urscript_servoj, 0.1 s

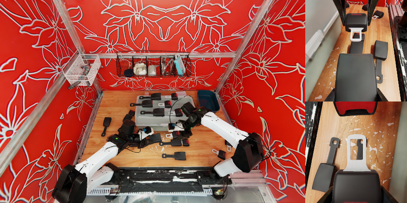R joints 30 88 70 -64 -27 -67, 218 -90 149, -11 46 -88, 98 17 -3, 53. L joints -28 60 29 -9 44 30, 189 72 148, 16 -87 -47, -98 -19 1, 48. Camera -129 66 887, 65 0 -76, 0 -100 0
servoj([0.5305, 1.5307, 1.2218, -1.1149, -0.4758, -1.1765]) # right
rq_move(117) # right
servoj([-0.4875, 1.0424, 0.4991, -0.1569, 0.7623, 0.5208]) # left
rq_move(129) # left

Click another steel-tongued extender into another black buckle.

servoj([0.5260, 1.5306, 1.2260, -1.0849, -0.4858, -1.1797]) # right
rq_move(225) # right
servoj([-0.5176, 1.0835, 0.5238, -0.0837, 0.7607, 0.4714]) # left
rq_move(242) # left
